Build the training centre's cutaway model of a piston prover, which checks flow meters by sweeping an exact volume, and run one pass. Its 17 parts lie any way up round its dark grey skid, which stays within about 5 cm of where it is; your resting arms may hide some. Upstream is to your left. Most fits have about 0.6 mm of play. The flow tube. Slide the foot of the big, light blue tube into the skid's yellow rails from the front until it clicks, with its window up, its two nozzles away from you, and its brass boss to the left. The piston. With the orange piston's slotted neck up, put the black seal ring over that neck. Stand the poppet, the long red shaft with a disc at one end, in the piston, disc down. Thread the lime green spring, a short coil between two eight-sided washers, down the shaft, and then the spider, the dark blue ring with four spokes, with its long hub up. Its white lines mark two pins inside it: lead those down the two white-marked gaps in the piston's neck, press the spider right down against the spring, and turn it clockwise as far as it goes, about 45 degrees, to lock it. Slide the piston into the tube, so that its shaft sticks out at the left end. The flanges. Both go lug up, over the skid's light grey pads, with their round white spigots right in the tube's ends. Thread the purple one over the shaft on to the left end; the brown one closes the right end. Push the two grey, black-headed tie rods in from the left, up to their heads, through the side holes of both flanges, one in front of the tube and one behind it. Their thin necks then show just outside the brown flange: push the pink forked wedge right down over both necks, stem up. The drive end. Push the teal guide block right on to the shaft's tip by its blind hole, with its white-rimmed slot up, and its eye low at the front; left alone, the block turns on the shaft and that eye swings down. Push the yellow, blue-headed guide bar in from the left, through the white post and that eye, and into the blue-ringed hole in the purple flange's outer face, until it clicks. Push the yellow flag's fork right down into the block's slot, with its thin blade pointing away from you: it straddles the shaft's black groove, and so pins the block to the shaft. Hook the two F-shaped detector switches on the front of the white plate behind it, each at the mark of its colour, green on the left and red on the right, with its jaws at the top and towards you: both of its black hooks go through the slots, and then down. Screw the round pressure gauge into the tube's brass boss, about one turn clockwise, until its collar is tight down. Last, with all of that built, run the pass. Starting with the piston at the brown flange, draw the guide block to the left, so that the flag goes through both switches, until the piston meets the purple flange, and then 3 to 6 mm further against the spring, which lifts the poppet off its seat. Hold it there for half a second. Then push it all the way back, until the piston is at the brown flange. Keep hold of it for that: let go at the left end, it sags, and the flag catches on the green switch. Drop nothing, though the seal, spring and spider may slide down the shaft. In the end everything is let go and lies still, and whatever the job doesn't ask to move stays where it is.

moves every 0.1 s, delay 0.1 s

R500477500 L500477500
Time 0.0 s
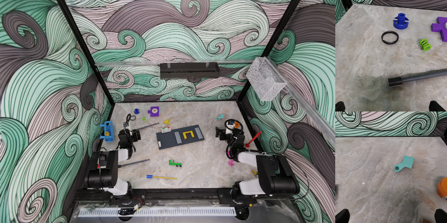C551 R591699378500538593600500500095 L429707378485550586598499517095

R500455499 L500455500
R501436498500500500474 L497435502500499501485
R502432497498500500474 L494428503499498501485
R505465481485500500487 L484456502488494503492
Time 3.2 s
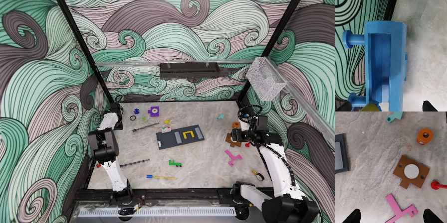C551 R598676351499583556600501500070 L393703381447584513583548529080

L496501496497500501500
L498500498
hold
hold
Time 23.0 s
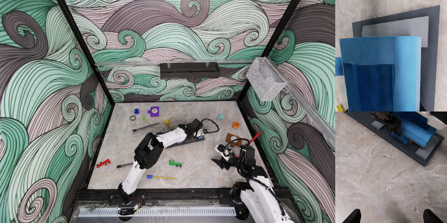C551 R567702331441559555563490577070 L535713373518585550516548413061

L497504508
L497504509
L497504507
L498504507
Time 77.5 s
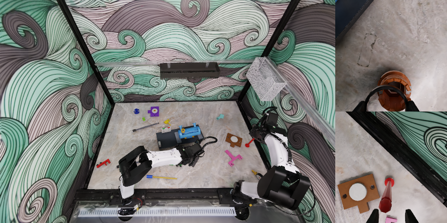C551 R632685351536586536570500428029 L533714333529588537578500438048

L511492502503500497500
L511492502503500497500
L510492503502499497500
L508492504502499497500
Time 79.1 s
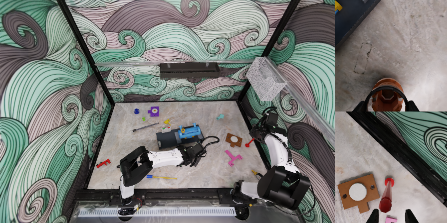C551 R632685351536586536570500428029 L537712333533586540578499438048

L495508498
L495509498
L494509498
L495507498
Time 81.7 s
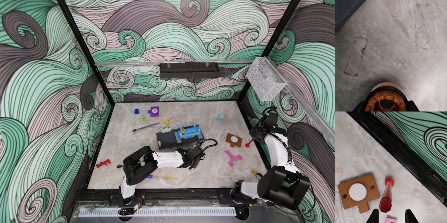C551 R632685351536586536570500428029 L537720333533585541579499439048

L499503499
L499502499
L499503499
L499502499
L499502499
L499502499
L499502499
L498502499
L499502499
L499502499
L499502499
L498502499
L499502499
L498502500
L498502500
L498502500499499501522
L498502500499499501522
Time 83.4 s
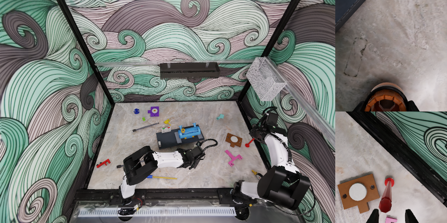C551 R632685351536586536570500428029 L537720333533585540578499438052

L499499500500499501513
L502491502
L504488503502499497500
L504488504502499497500
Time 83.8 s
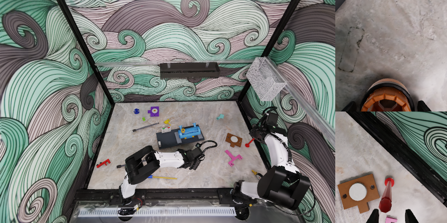C551 R632685351536586536570500428029 L535723332530588538578501438069

L504488503502499497500
L504488503502499497500
L504488503502499497500
L504490503502500497500
L503494503
L502497502
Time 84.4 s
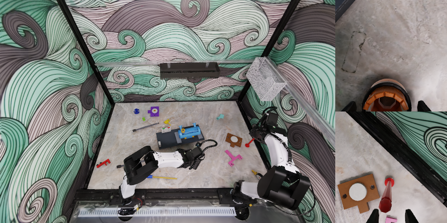C551 R632685351536586536570500428029 L536721332531587539578499438069

L502499502
L502499502
L502499502
L502499502
L502499501
hold
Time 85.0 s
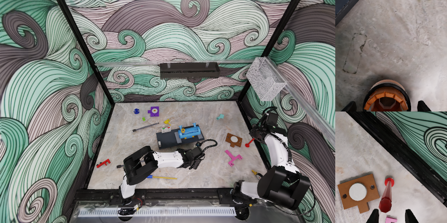C551 R632685351536586536570500428029 L536721333532586539579499438069

hold
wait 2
R500510504
R501518507
R501524509499499500500
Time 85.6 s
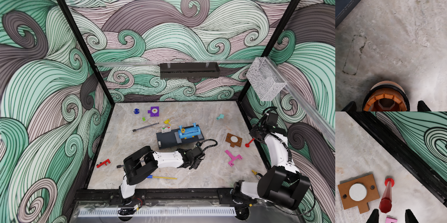C551 R632685352536586536570501428029 L536720333532586540578499438069

R504525509
R506520509
R506516509501500500500
R505513508
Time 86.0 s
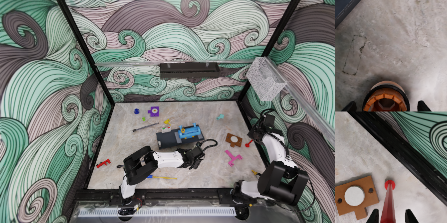C551 R633692353536586535570500428029 L536720333532586540578499438069

R504513507
R504513505
R504514505
R504514505
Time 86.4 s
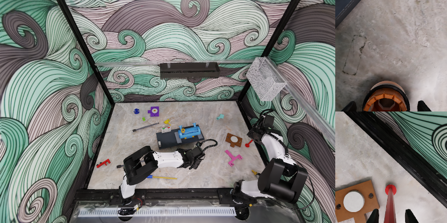C551 R634694355537586536569501428029 L536720333532586540578499438069

R502512505
R501510504
R500508502
R499508501
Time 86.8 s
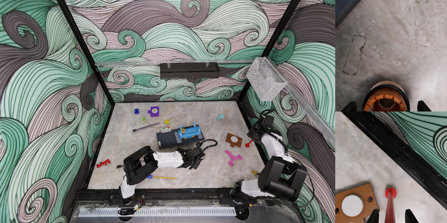C551 R635695356537586536569501428029 L536720333532586540578499438069

R499508501
R499508501
R499506501
R500504500
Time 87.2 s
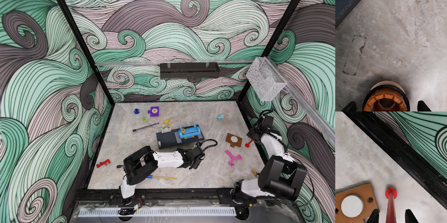C551 R635696356536586536570501428029 L536720333532586540578499438069

hold
hold
hold
hold
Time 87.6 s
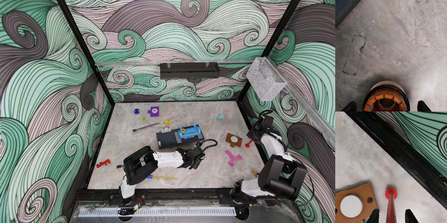C551 R635697356536586536570501429029 L536720333532586540578499438069

R500500500500501500470
R500500500500501500470
R500500500500501500490
R499500499500501500490
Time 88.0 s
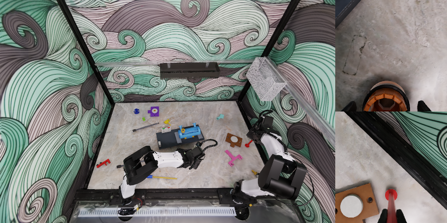C551 R635697356536586536570501429010 L536720333532586540578499438069

R499500499500500500490
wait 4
R500485499 L497491495
R500470499 L494482489
R489460497499497500490 L492476487
R479454497501493499490 L491473485
R471457493501491499490 L490477485
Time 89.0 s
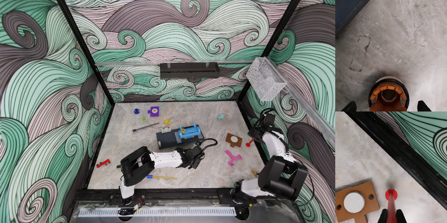C551 R634692356535587535571500429010 L535716332533585540579499438069

R464462490500488500490 L481482488500502501500
R463465490500487500490 L473484492501505500500
R461467490500486500490 L467485494502507498500
R472475492500490500490 L474492495501506499500
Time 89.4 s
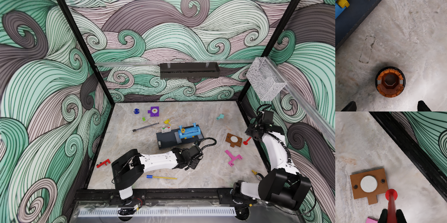C551 R623682354531586540578501438010 L531708330536584542577499437069

R471476492500489500490 L476494497501509497500
R468476492500488500490 L475496497502512495500
R460472491501485500490 L466495496503514493500
R470474493502489499490 L479493496503512493500
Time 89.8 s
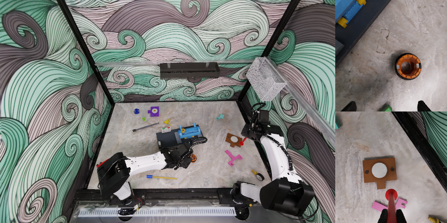C551 R613677351526587542585500447010 L520705331539582542574499433069

R471477492502489500490 L484492496504514492500
R468480491501488500490 L483497497504516491500
R460478490501486500490 L472502497504517492500
R471479492502490500490 L482500495503514493500
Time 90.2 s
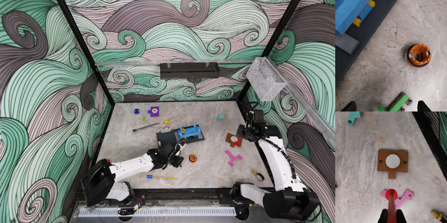C551 R602673349520587545592500460010 L510703332548577542568498427069

R472481491502491500490 L487499494504516491500
R469484490502490500490 L485502494505518490500
R460483489502487500490 L473507495505518490500
R472483491503491500490 L484503493504516492500
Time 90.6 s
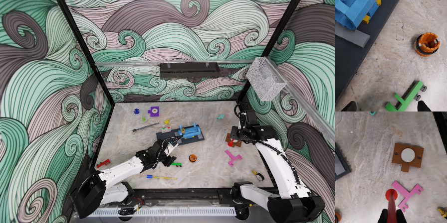C551 R591671347513588546596500474010 L500703334556572541561497421069

R475485492503493500490 L489504491505518491500
R472488491503492499490 L487508491506520490500
R462489490503489499490 L476514492506520489500
R473489493503492500490 L486509491505518491500
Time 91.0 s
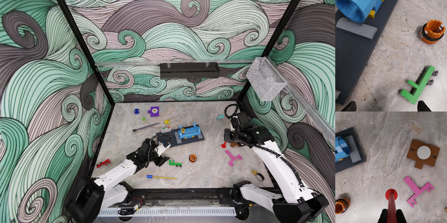C551 R579670344506588548599500487010 L491706335563568539554498416069

R476491494503494500490 L502500488505517492500
R474494494503493500490 L513496487504514493500
R463497492503489500490 L511498487501511495500
R474497495503492500490 L509501488499508496500
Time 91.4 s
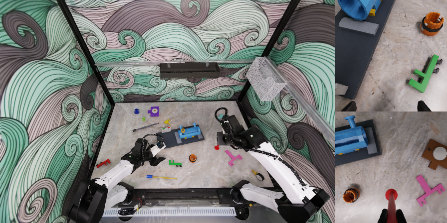C551 R568670340500588548600500500010 L487707335569563536547500412069

R475502497503493500490 L507502489499506497500
R471506498503492500490 L505503490498505497500
R462510496502489500490 L503503493498503498500
R471505499502493501490 L502501497
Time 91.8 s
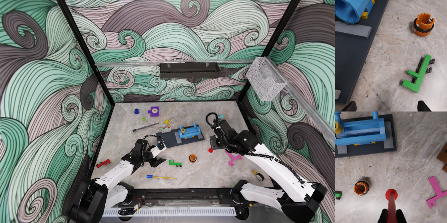C551 R558672337494588548599500513010 L488707333572561533542498409069

R473506500503493501490
R471508500504493502490
R467511498504491501490
R470509500503492501490
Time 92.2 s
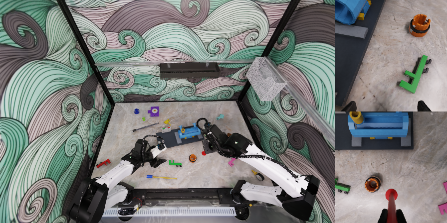C551 R549676335489588546597500524010 L489707333573561531541497409069

R476506503504494502490
R480504503504496502490
R482505502503496501490
R484504502503497501490
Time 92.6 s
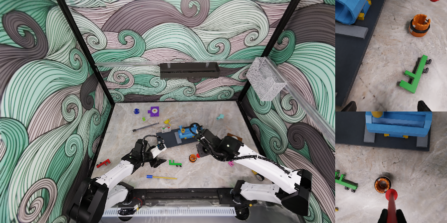C551 R541681333484588546595500531010 L489707333573561531541497409069

R487503503503498501490
R489502503503498501490
R490501503503498501490
R490501503503498501490
